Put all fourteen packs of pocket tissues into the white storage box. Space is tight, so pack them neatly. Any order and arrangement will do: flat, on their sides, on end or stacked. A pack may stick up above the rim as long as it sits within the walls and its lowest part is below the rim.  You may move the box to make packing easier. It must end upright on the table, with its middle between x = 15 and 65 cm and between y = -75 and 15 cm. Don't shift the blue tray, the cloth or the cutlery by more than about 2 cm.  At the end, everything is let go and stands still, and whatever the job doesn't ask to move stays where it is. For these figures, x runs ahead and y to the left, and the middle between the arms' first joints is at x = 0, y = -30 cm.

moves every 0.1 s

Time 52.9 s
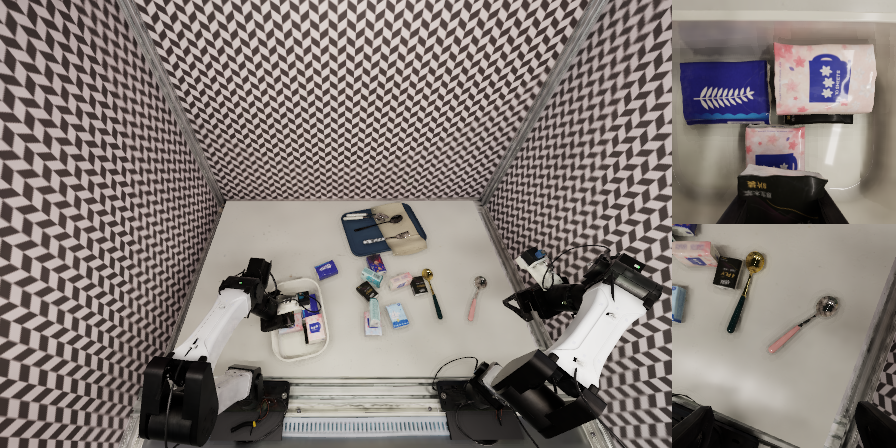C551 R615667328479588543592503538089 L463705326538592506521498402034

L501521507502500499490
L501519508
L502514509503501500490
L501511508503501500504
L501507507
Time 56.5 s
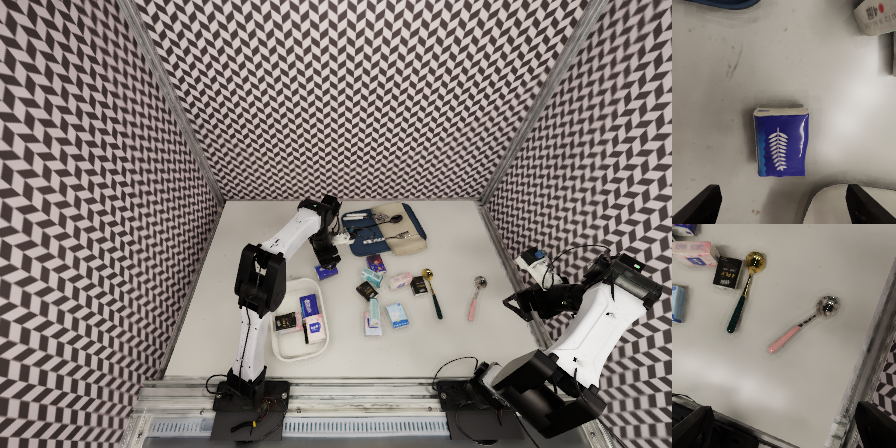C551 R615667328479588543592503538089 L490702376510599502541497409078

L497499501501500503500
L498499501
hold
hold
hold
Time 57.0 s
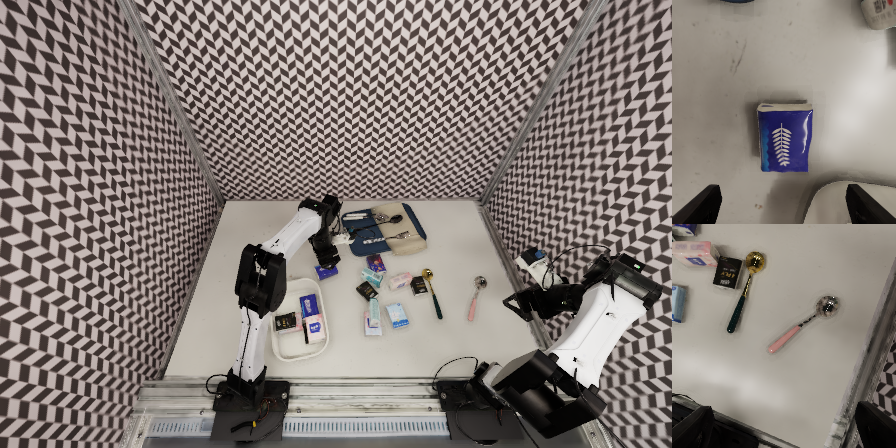C551 R615667328479588543592503538089 L489702377507600503541499409078

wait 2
L500517499
L500534499
L500542499
L501540501
L503531506
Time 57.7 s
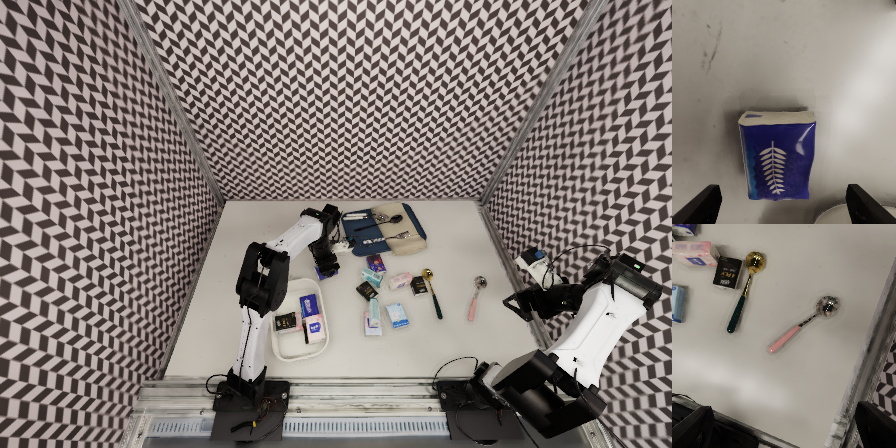C551 R615667328479588543592503538089 L488712375506600500541498409078

L503526506
L503521504
L502518502
L501514501
L500511500
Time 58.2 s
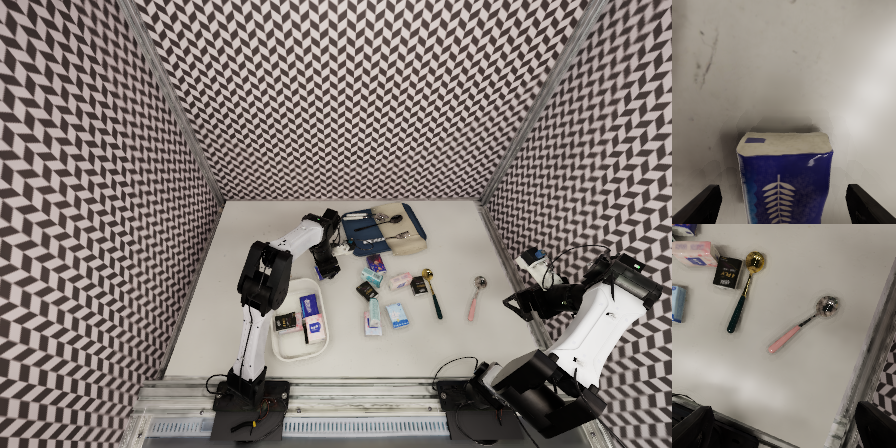C551 R615667328479588543592503538089 L489717377507600503541500409078

L500510499
L499509498
L499508498
L499508497
L499508497
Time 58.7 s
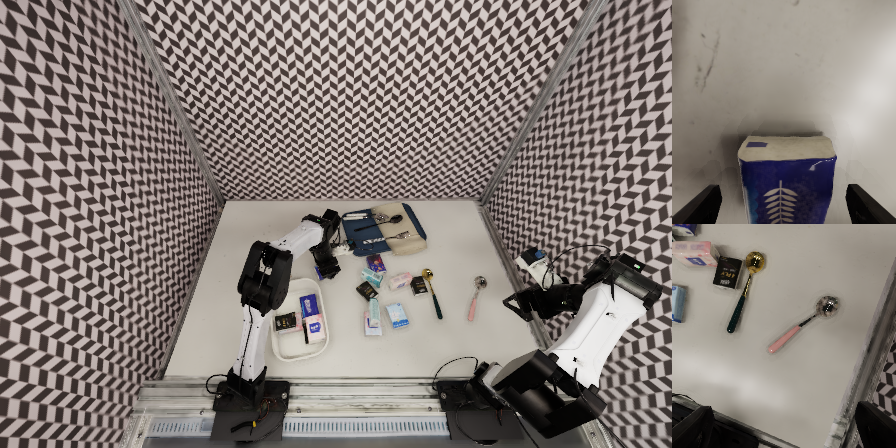C551 R615667328479588543592503538089 L489718377507600503541500409078

L499507498
L500504499499500500460
L500502500500500500460
L500500500500500500475
L500500500500500500493
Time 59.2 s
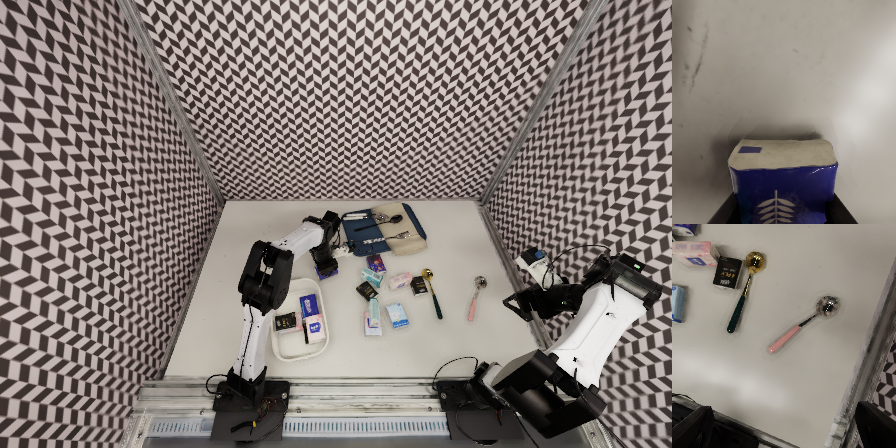C551 R615667328479588543592503538089 L489720376507600502541499409042

L500500500500500500493
L500500500500500500493
L500469499
L500439498
L497419493
L495410485501501499490
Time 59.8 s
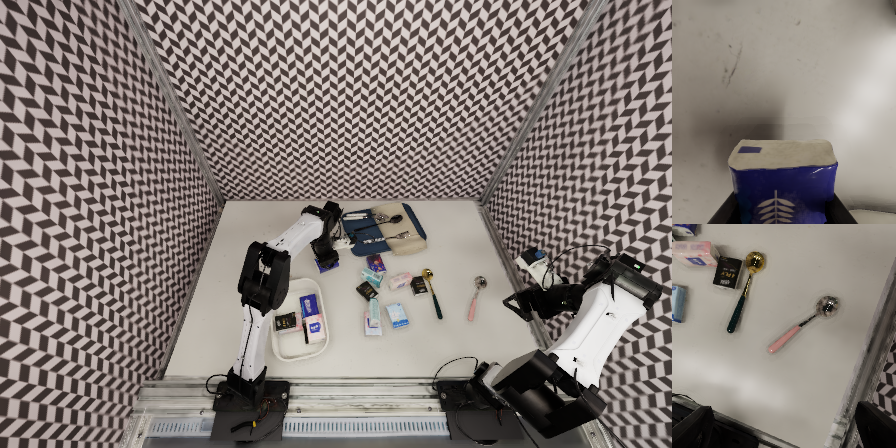C551 R615667328479588543592503538089 L489710378507600503541500409042

L484422459499503500490
L478433441498505501504
L472453423498507501500
L469468415499509501490
L468482413499509500490
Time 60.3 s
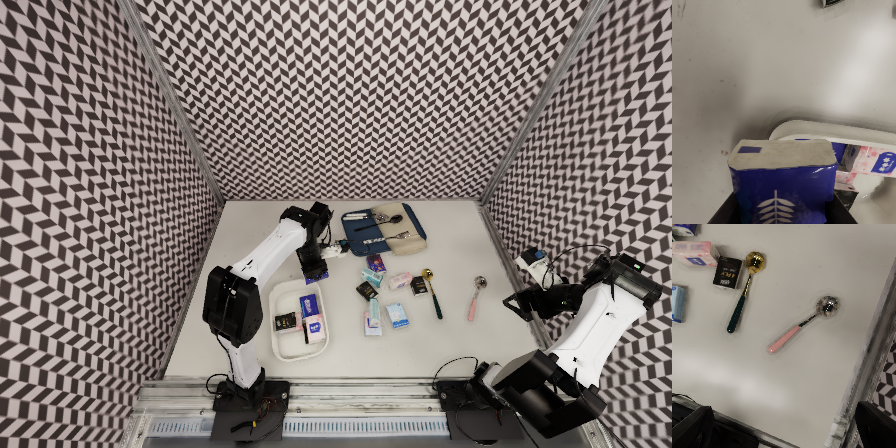C551 R615667328479588543592503538089 L480689353506600500536498407042

L469488417501510499504
L470494420502510498500
L471499421503510498490
L475513431503509498490
L478525440502508498504
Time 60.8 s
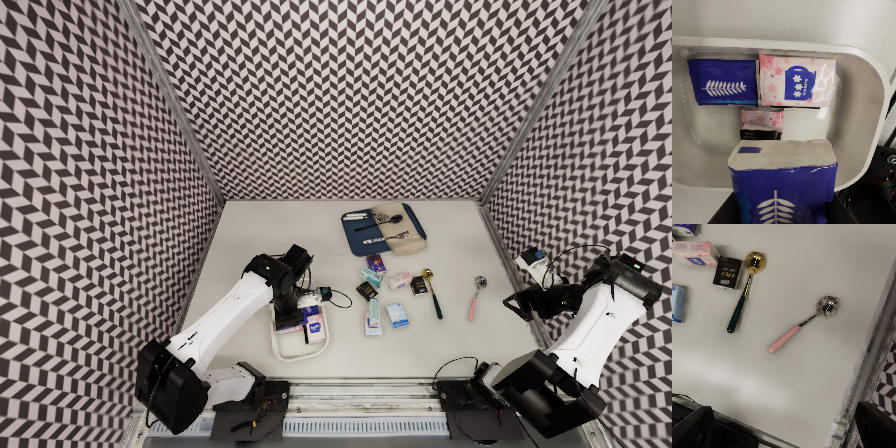C551 R615667328479588543592503538089 L467692320506600500525498403042

L486533463501505499500
L495534485502503498490
L503520501504501497490
L506507507505501497504
L506497508505501496500
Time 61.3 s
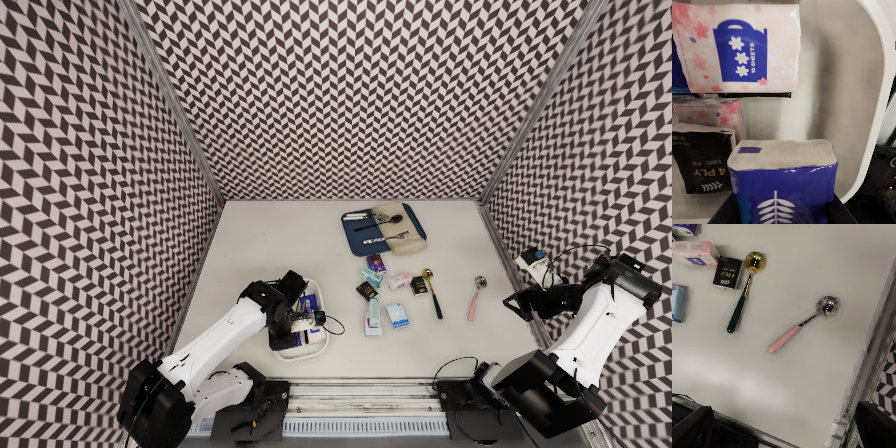C551 R615667328479588543592503538089 L464702312505600498522497403042

L504496506504501497490
L503496503503500498490
L502496502
L501496501502500499504
L501496501
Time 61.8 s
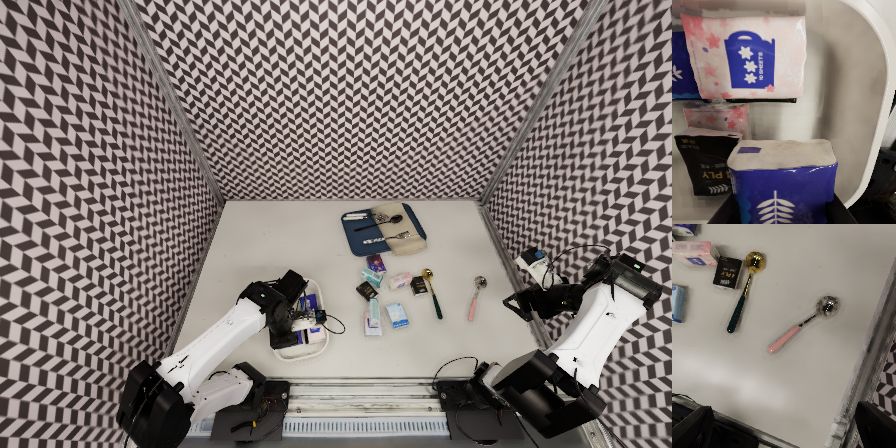C551 R615667328479588543592503538089 L465702313507600501522499402042

L501497501501500499490
L501498501
L501498501
L501498501500500500504
hold
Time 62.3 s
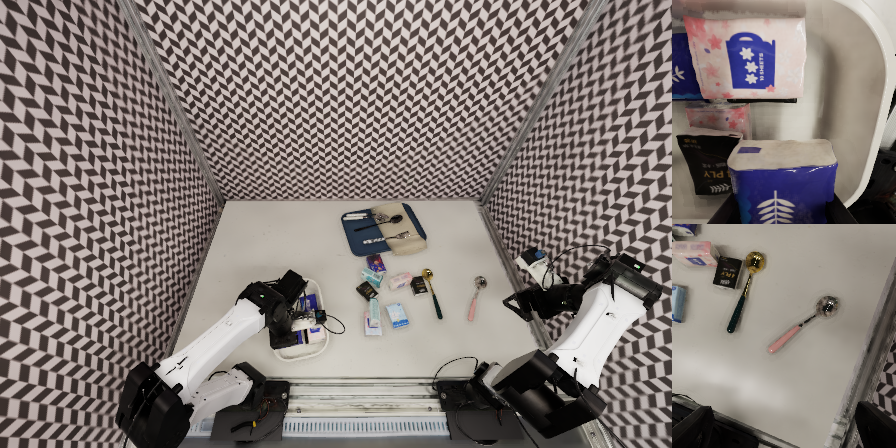C551 R615667328479588543592503538089 L465702313507600501522500402042

L501498501500500500490
hold
hold
hold
L499501499499500500504
L501511497499501500490
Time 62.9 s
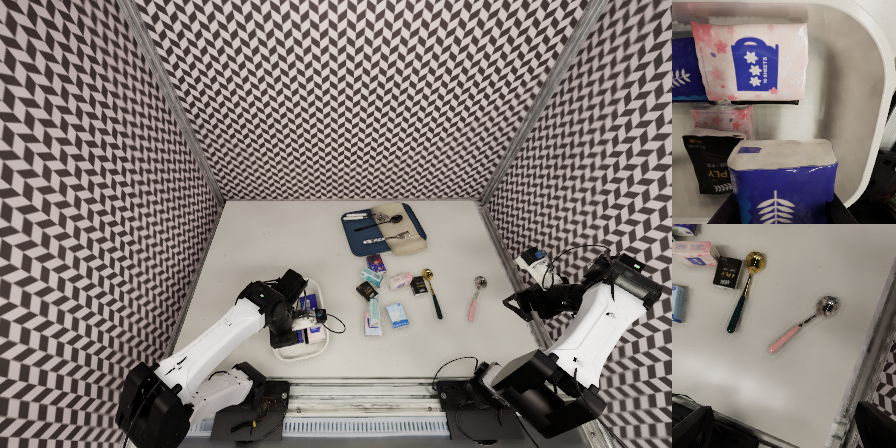C551 R615667328479588543592503538089 L465701313508600502522500402042

L502520495499501500493
L502530495499501500493
L501534497499500500493
L502532501
L503530503
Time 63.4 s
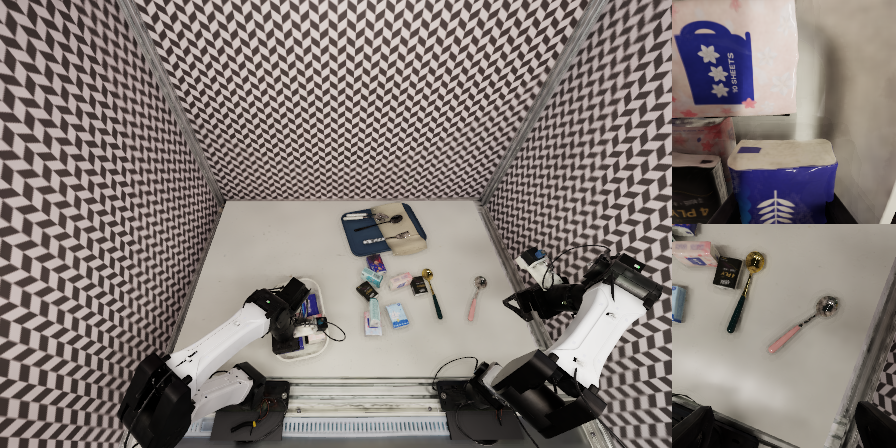C551 R615667328479588543592503538089 L465711311506600499520498402042

L503526503
L503524503
L502519503
L502516502
L501512501
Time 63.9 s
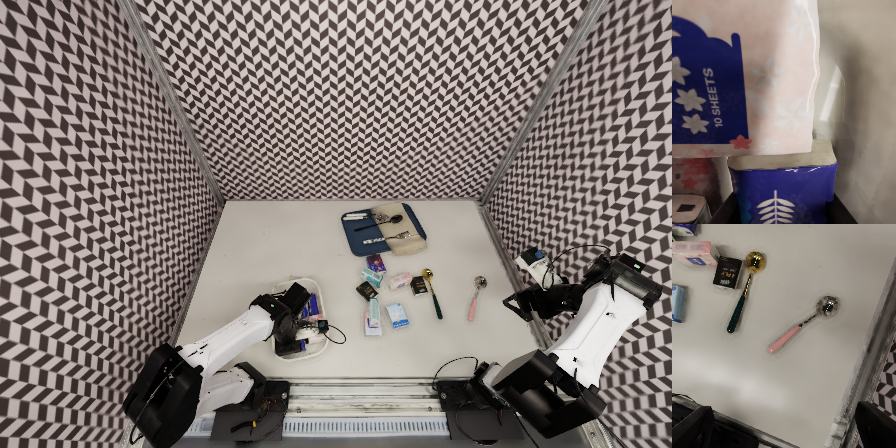C551 R615667328479588543592503538089 L466717312507600501520499402042

L500509499
L499508498
L499507498
L499506498
L499506497
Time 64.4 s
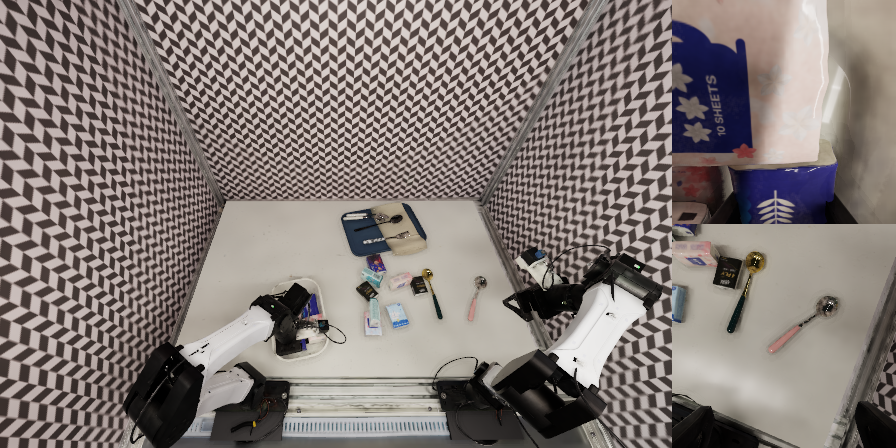C551 R615667328479588543592503538089 L466718313508600502520500402042

L498506497499499500516
L499505497499499500516
L499503498499499500510
L499502498
L498502497
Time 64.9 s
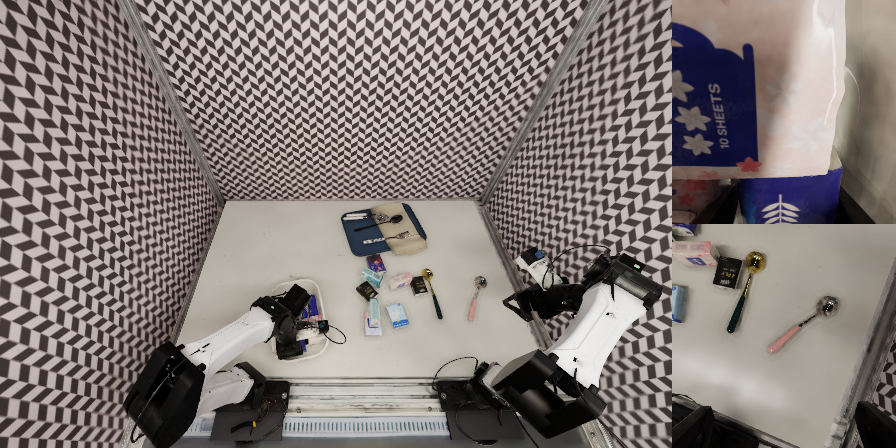C551 R615667328479588543592503538089 L466719313508600502520500402057

L499501497
L499474498
L500446499
L507427502500495499500
L512424503501492499500
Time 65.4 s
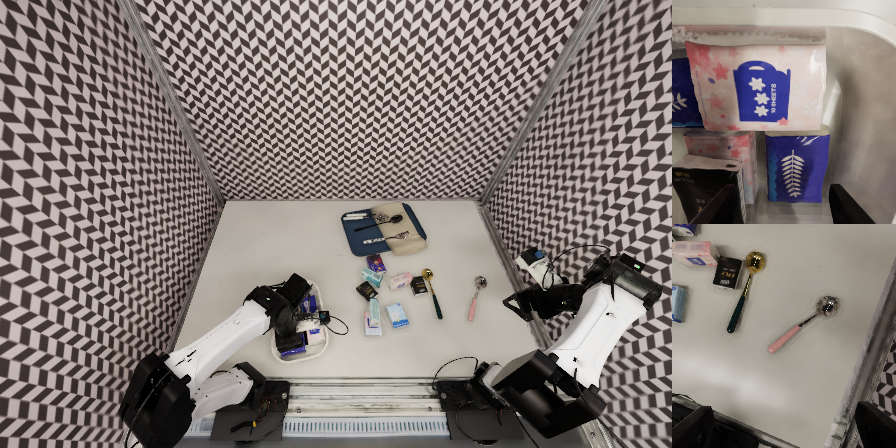C551 R615667328479588543592503538089 L469704315510599505523502403057

L523441501498482500500
L533454503496472500500
L550470512497460499500
L561479521500451498500
L569487529504444497500
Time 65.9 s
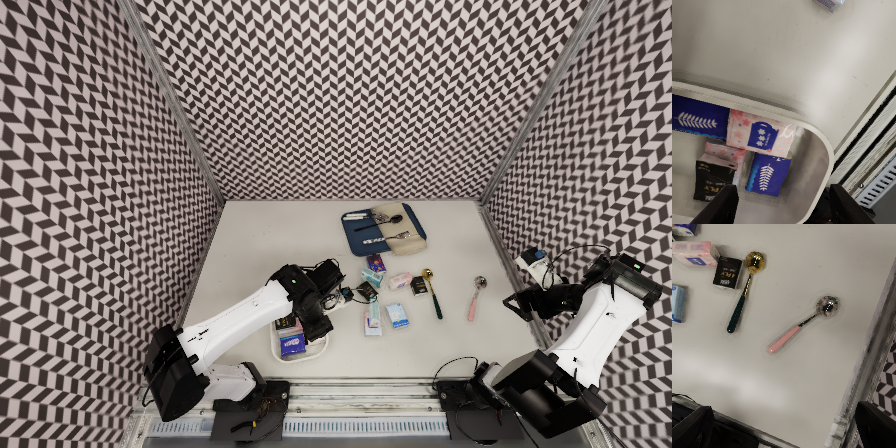C551 R615667328479588543592503538089 L488690317510600502553497415057

L573490535507440496500
L576491540511438495500
L578490541512437495500
L571496539513441496500
L562502536512446497500
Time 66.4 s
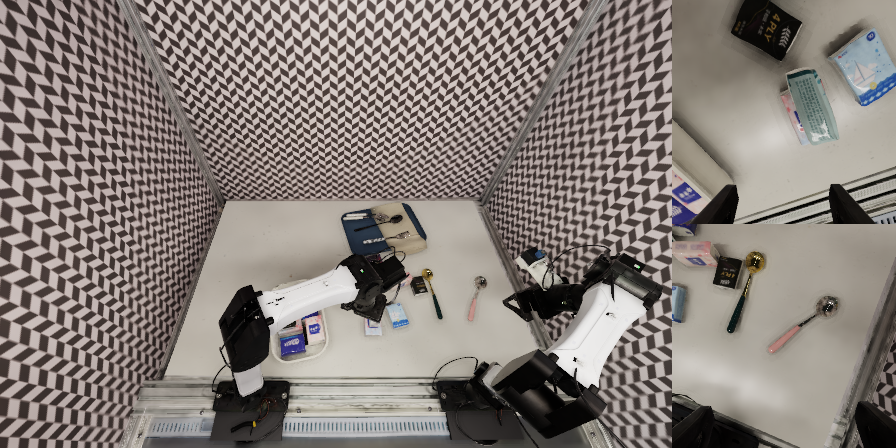C551 R615667328479588543592503538089 L520691329506599514594499467057

L537512526510459499500
L518518519508471500500
L503511513507483501500
L502502512507491500500
L501499510506495500500
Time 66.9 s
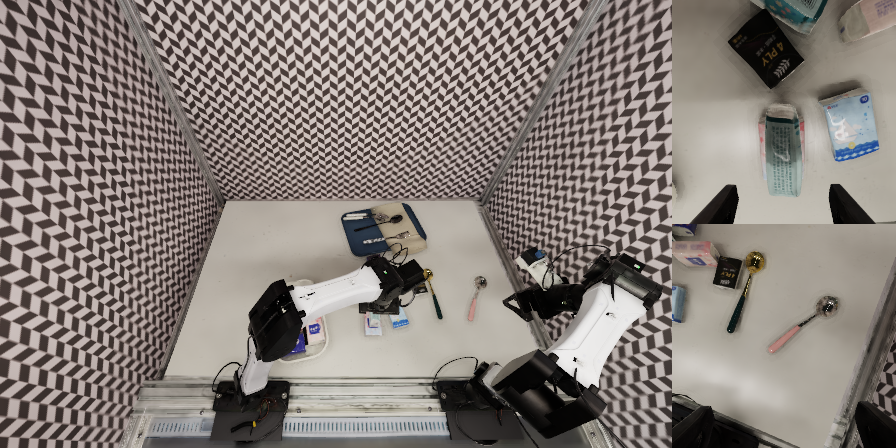C551 R615667328479588543592503538089 L527697333502598518600499496057

L501499508506497501500
L500499508506499502500
L499500508505499502500
L500500506504500502500
L500500504503500501500
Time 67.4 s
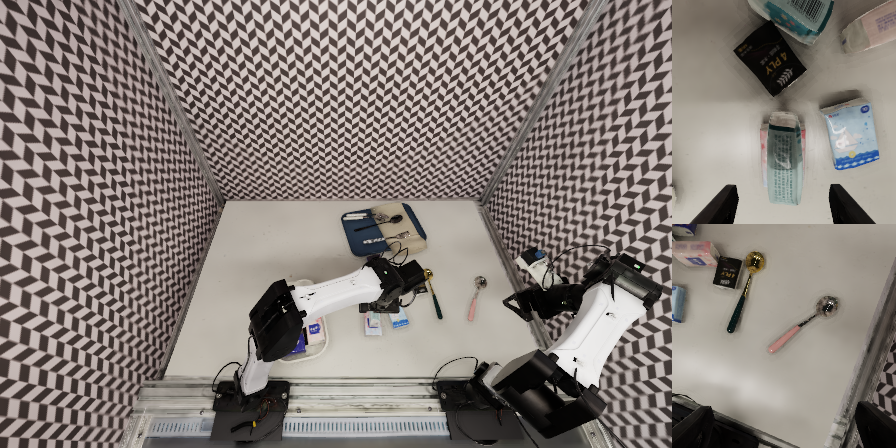C551 R615667328479588543592503538089 L527697335500598522600500498057

L501499503
L501498501
L501498500
hold
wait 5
L500509499
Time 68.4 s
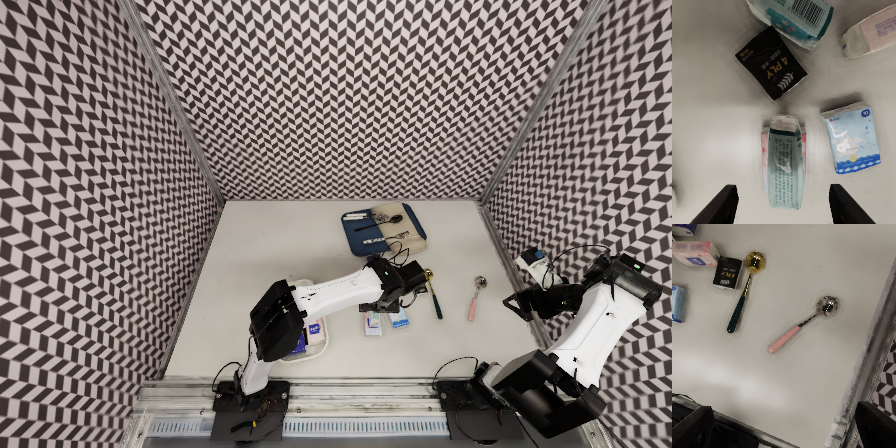C551 R615667328479588543592503538089 L527697335500597523600501498057

L499519498
L498529497
L498532497
L502527500
L503523501
